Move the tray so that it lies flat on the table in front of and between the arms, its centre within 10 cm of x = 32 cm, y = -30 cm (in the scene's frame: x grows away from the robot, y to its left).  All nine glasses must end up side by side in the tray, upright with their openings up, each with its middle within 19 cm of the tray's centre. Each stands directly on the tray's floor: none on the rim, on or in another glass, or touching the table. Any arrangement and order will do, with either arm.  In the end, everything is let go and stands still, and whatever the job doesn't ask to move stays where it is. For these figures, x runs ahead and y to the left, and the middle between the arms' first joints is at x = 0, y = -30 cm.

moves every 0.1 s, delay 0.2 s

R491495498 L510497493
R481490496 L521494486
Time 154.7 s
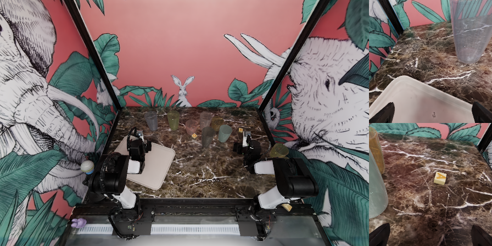C550 R596702381510546588599488495091 L431700383476540588596522516091

R474484494499498501500 L529491479496502498500
R473478494498498502500 L530489474493503496500
R476476494496497502500 L525492472489503495494
R475477496494495502500 L525500469485504495494
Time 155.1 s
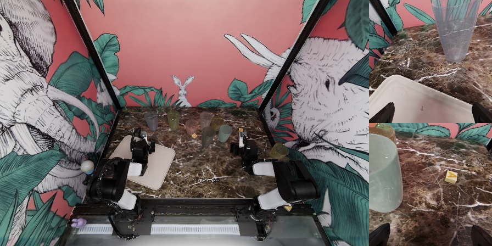C550 R589701379506548588599488500091 L439697380480541589597521512091

R474477496492493503500 L526506467481505496488
R473479495491492503500 L527505467479506496488
R470481493489489503500 L526502467479507496488
R468481492489488503500 L526502465478508496488
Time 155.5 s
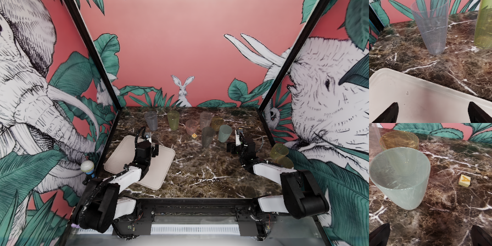C550 R580695377499553585599489508091 L449693372490550586599516502079

R467481492488487502500 L527505463477510497488
R466480491488487502500 L528505461477511497488
R466479491488486502500 L528507460477511498488
R467480490489486501500 L528507460478511498488
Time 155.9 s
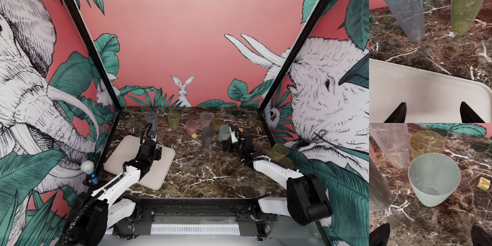C550 R571690376487562578597493522091 L458691363501565576599511490061

R467481491489486500500 L528509460479511499490
R467484492488487499500 L526511462480510499494
R477491494491490499500 L517509471485506500500
R480492495492492499500 L513511476487505501500
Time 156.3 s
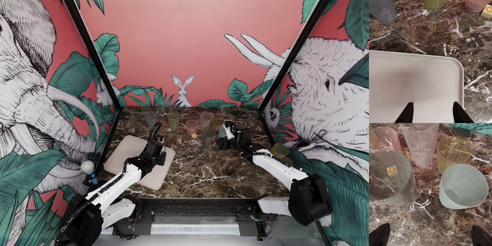C550 R560683374476568569594497535091 L469692353512578562597505475045

R482493495494493498500 L512511479489504501500
R480489498495493499500 L513510481491504501500
R483487500497494499500 L511507485493503500500
R487488500498496500500 L508507489495502500500
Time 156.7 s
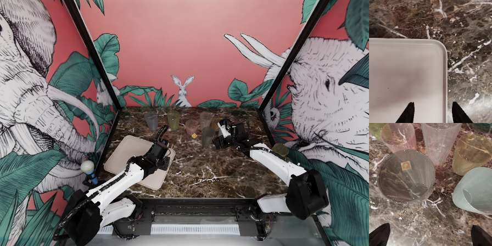C550 R554682373472574561591500542091 L474696346516585551595502468044

R489490501 L505507492496500500500
R489490501 L504509492497500501500
R489489502 L503510493
R490488503 L502511493
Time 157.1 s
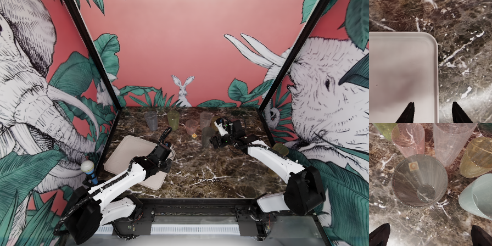C550 R550680373470576558589501545091 L477697343517586547594500466044

R490488504 L501513494
R491489504 L500513494
R494489504 L498510496
R497490504 L496507497
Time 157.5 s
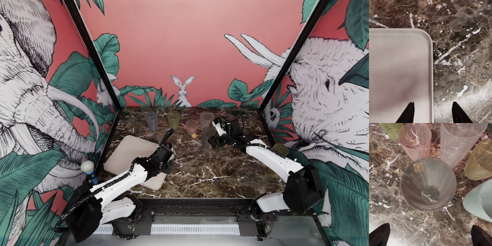C550 R547680373469576556588501547091 L479699342519587546594498465044

R499490504 L495505498
R499491504 L495505498
R499491504 L495505498500499503500
R499490504 L495505498500499503500
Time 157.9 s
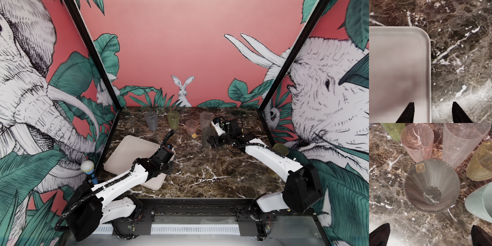C550 R546679373468576556588501548091 L479700342519587546594498465044

R499491503 L496505498
R500495502 L497503499
L498502499
hold
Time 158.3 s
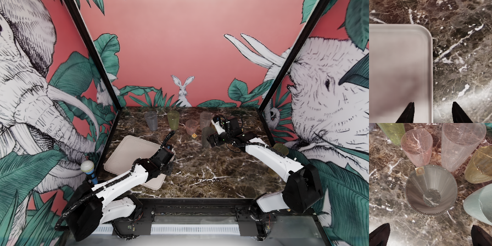C550 R546677374469575558588501547091 L479701341517587546594499466044

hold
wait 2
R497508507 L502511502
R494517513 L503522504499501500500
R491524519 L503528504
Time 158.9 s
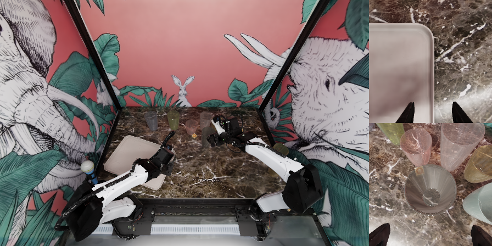C550 R546677374469576557589501546091 L478702341516587546594500466044

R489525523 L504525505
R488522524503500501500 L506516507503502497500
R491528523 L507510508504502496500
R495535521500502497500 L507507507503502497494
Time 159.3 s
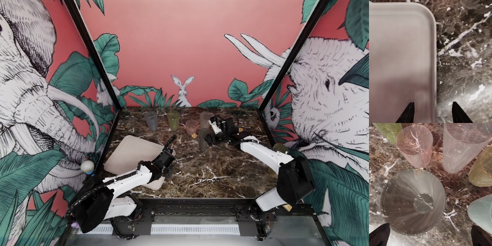C550 R543683379468576557588502547091 L478712340514589543594502466044

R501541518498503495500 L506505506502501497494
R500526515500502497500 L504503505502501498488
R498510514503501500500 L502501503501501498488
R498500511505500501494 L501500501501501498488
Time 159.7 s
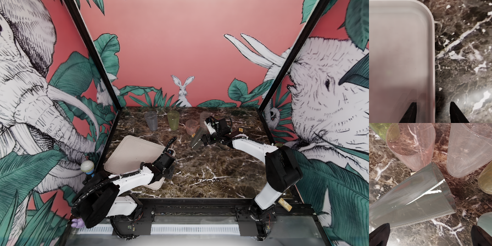C550 R539694384470578555588501547091 L479715341515588545594501466036

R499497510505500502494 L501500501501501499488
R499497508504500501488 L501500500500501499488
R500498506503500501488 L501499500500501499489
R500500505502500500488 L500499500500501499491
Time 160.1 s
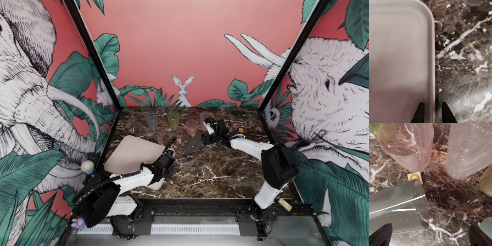C550 R539696386470577556589501546083 L479716341516588545594501466018

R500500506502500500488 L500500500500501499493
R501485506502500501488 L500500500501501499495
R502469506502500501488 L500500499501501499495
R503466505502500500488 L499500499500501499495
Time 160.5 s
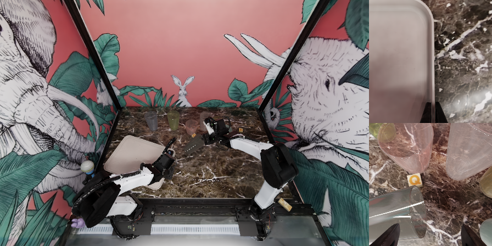C550 R539696387470577556589501546065 L478716341516588545594501466005

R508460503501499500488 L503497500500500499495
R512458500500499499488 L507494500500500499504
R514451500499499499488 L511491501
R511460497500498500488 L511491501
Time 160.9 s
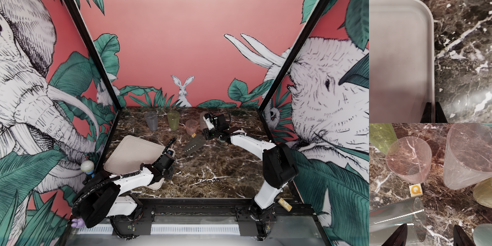C550 R538687390470576558589501545047 L478716341516588546594501465005

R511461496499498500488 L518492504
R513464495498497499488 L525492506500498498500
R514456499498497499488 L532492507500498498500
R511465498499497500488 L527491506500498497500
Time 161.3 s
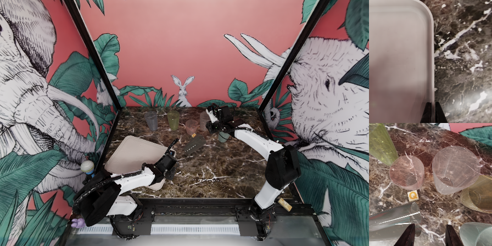C550 R541675393471575559590500544029 L481716341514588546594503466005

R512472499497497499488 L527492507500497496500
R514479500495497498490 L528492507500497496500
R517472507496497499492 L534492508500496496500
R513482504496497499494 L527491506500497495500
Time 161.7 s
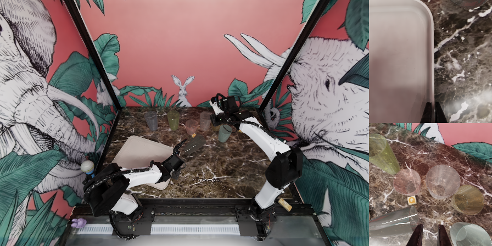C550 R544661396470573561590500544011 L488716341513588546594504466005

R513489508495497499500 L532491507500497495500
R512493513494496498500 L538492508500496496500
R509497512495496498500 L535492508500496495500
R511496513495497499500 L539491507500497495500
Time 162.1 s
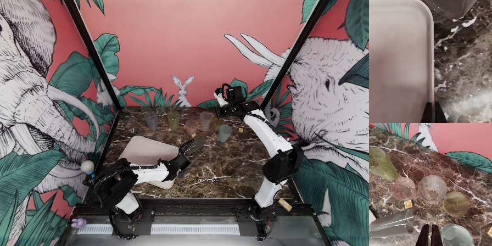C550 R548651401470573562590500544000 L495716343511588546595504468005

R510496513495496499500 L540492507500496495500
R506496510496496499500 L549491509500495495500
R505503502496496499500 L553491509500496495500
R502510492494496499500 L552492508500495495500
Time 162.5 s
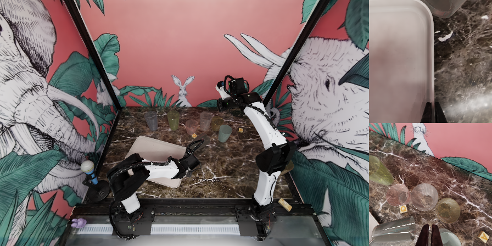C550 R551646409471573562590499544000 L505716344510588547596505471005

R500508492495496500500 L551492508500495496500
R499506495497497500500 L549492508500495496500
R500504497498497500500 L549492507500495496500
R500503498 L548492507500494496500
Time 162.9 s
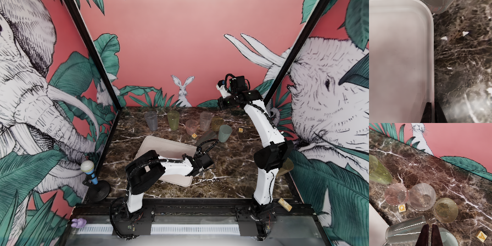C550 R552647409470575559589500545000 L521716346509588547596505473005

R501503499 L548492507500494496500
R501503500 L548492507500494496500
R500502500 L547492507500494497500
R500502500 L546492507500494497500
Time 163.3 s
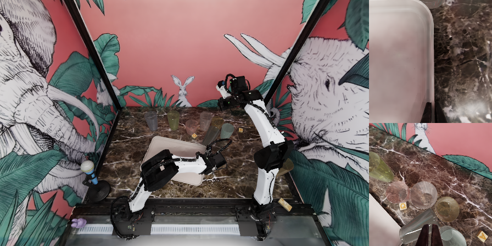C550 R552647408469575558588500547000 L535716348508588548597504477005

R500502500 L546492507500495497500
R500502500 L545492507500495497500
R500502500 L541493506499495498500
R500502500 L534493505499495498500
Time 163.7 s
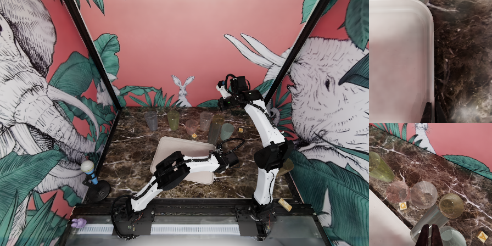C550 R552647408469575558588501547000 L550716351507587548598503480005

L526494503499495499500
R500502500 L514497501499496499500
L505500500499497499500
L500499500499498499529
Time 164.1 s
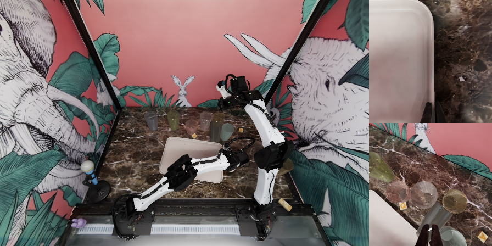C550 R552647408469575558588501547000 L562715352506587548599502483005

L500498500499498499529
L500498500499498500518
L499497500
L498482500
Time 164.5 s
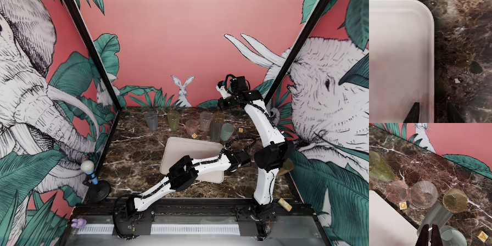C550 R552648408469576557588501547000 L563715352506587549599501485032

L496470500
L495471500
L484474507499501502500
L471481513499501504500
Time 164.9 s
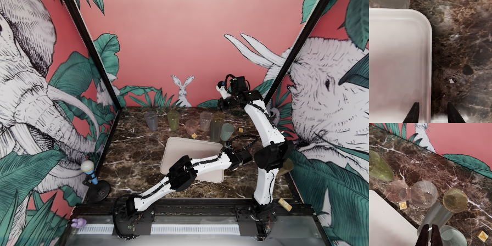C550 R552648408469576557588501547000 L564710353508587549599499486033

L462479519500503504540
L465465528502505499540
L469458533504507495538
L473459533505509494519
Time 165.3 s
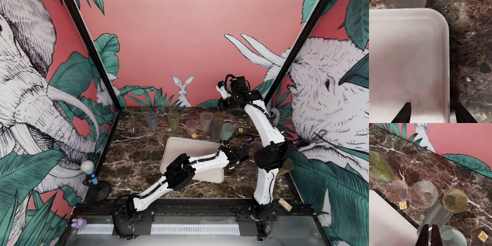C550 R552648408469576557588501547000 L556710355502588548599506485061

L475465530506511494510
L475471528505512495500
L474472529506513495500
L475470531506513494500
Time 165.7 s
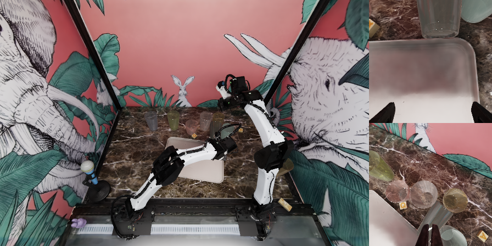C550 R552648408469576557588501547000 L544703364506586550598504480090

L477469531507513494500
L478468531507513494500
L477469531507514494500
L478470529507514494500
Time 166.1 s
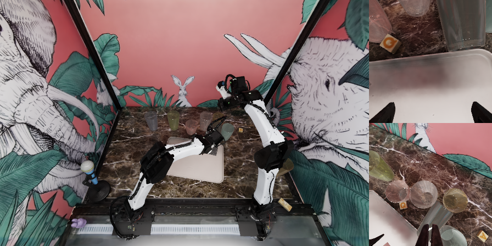C550 R552648408469576557588501547000 L533700372512584552596504472090

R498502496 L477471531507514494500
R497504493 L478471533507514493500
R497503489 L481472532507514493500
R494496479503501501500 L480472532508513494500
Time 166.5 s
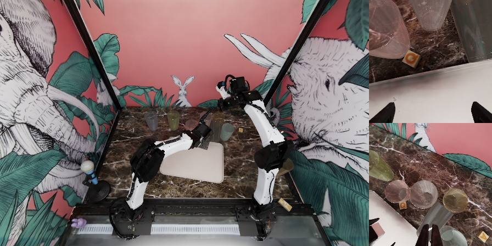C550 R552651408469577556588501547000 L523697381518582554593503464090

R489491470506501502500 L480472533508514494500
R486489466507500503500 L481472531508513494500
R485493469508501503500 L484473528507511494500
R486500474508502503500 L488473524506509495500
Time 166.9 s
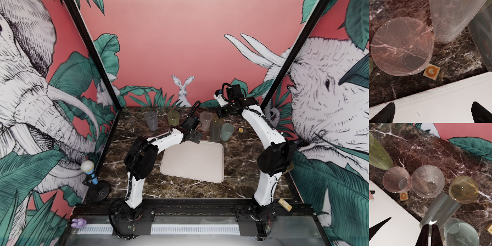C550 R550659401471581551588502547000 L514696392525580554590502457090

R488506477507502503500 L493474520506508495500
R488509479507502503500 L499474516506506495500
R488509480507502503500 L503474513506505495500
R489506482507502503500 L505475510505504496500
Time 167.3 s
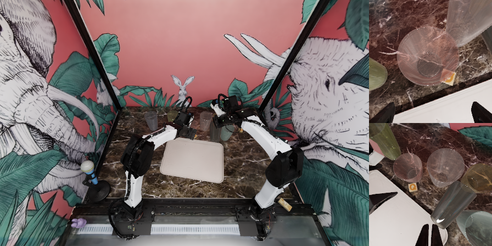C550 R546666390470580552587501549000 L508695397528580553588501453090

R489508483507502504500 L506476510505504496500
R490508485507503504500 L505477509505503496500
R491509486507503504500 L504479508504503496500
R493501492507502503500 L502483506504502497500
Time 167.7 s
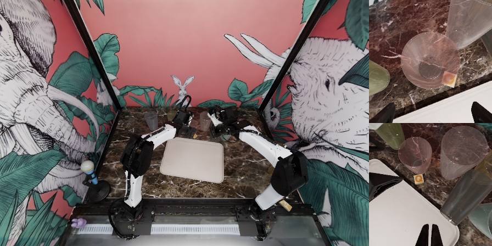C550 R543676382470580552587501549000 L508693399530579554587501451090

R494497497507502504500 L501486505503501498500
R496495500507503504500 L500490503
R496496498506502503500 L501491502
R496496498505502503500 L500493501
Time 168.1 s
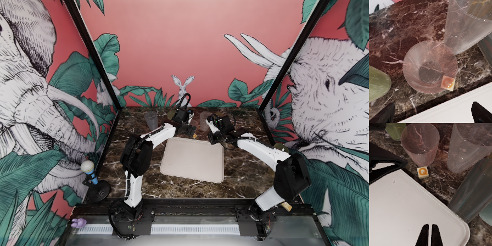C550 R541683378470579553587500549000 L509691400532577555586500449090

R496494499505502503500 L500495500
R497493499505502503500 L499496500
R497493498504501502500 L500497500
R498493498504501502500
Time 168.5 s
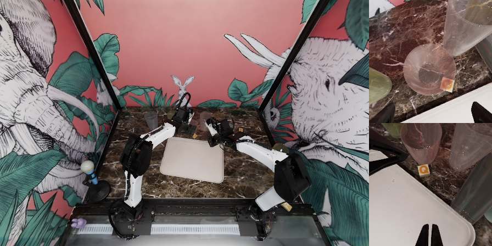C550 R540687377470578554588500548000 L509689400533576556586500449090

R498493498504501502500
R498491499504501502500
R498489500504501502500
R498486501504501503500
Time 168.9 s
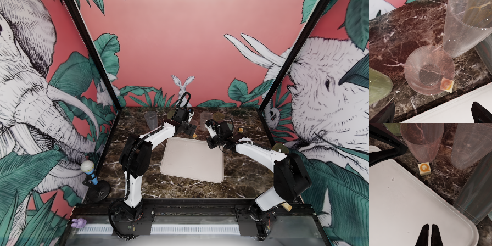C550 R540689376470578554588500548000 L509688400533576556586500449090

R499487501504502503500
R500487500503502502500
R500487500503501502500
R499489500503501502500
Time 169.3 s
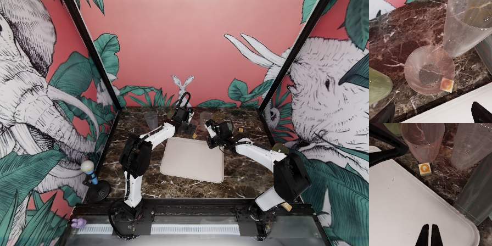C550 R539689376470578555588500548000 L509688400533576556586500449090

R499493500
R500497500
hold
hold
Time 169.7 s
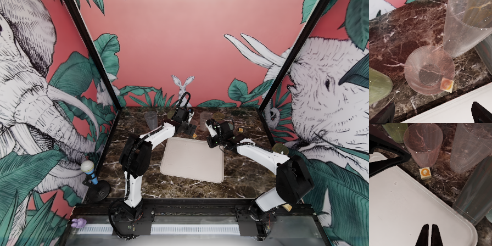C550 R539686376469575558588500547000 L509688400533576556586500449090

hold
R510498503 L501501499500493500500
R519495506 L503501498500486500500
R526491507499497499500 L503507504500483500500
R530490507499493499500 L506512508500484500500
R529490506498488499540 L506522517500488501500
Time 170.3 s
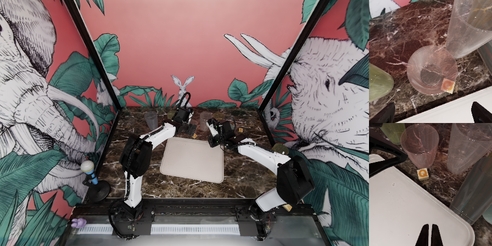C550 R542685377469575559589501546000 L509688400530576558589500455090

R526489505499484500540 L505535524499492502500
R523486506499482500540 L505546525498495503500
R521484506500480500540 L505548525497497503500
R520484506500478501540 L506542525498498502500
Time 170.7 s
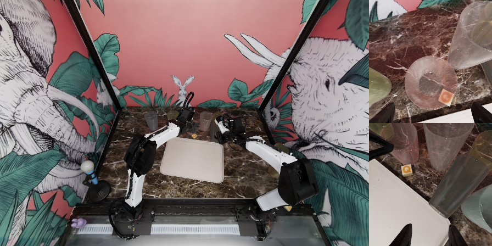C550 R554684381468576557587500549043 L512690405526574562593499463090

R521489505499477501524 L506537527
R521497504498476501508 L503530522
R521502503496476501500 L501526515
R520505501496476501500 L499522508499499502494
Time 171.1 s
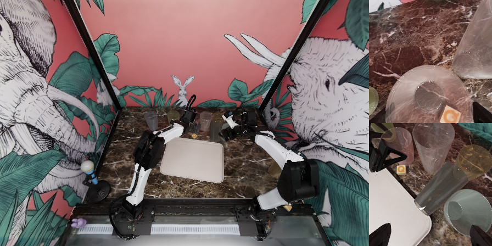C550 R565677385461574554580498560089 L515700412524575561593499464090

R520504501496476501500 L499518505499499502494
R520506500497477502500 L499517504499499502488
R520509500496478503500 L498518504498499502488
R520513499496480504500 L498519503498499502488
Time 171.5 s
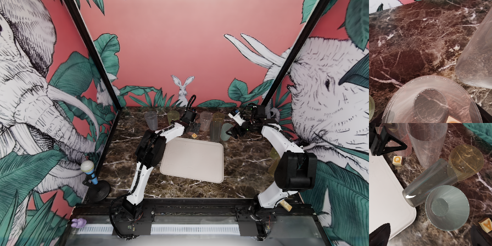C550 R575677389454575547569497572090 L516702414525574562594499465084

R520515499496481504500 L498520503498499503494
R517515498496485505500 L496505501498500503494
R514514498496489505500 L494490498497500503494
R507510496496492505500 L493488496497500503504
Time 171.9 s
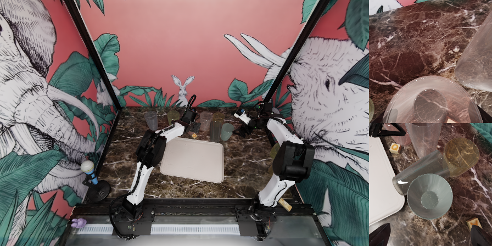C550 R585680392449576540559497581090 L516702415525574563594498465082

R500506495496494506500 L491476491498501502500
R496503494496495506500 L488466486499502502500
R495503495496496506500 L486454481500503501500
R495503495496497506500 L484448474501505501500
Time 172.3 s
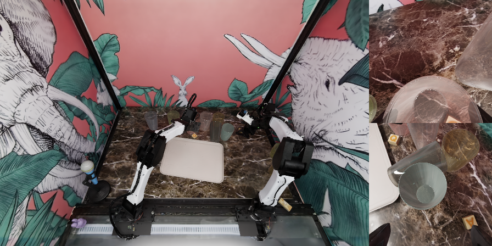C550 R589682393448577537554497584090 L516701414523576561594499465082

R495503496496497506500 L483453467500506501500
R495503496496497506500 L485473471499505502500
R497503496496498505500 L485489467497505502500
R498502496497498504500 L485499462497506503500
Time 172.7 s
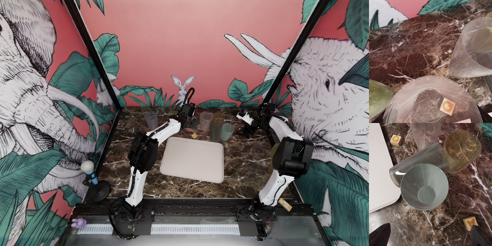C550 R588682393446576536553498585090 L513684408527574562592499462083

R498501496498499502500 L484505455497507503500
R499500498 L487499455499507501500
L490496457502507499500
L493498459503508499500
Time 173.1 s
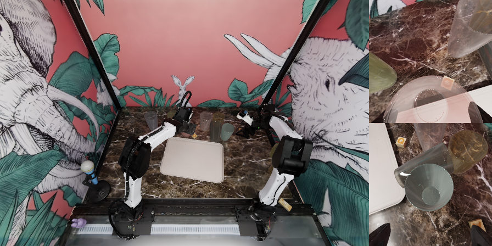C550 R587683392442575533552502586090 L507685397527577557591500458083

L496503459503509499500
L496506460503509499500
L494509461502508499500
L492509463503507499500
